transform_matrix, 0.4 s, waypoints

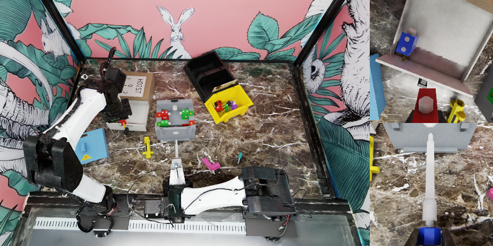R 107 38 72, 76 6 -65, 7 -100 0, 21. L 312 266 137, 16 5 -99, 34 -94 1, 20. Camera -97 6 875, 47 1 -88, 2 -100 0
right matrix: 0.649 0.074 0.757 0.107 0.046 -0.997 0.057 0.038 0.759 -0.002 -0.651 0.072; gripper: 0.021
left matrix: 0.928 0.336 0.162 0.312 0.332 -0.942 0.048 0.266 0.168 0.009 -0.986 0.137; gripper: 0.020

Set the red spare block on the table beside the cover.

right matrix: 0.650 0.074 0.756 0.107 0.048 -0.997 0.056 0.038 0.758 -0.001 -0.652 0.072; gripper: 0.000
left matrix: 0.621 0.776 0.112 0.240 0.765 -0.631 0.129 0.268 0.171 0.005 -0.985 0.112; gripper: 0.000
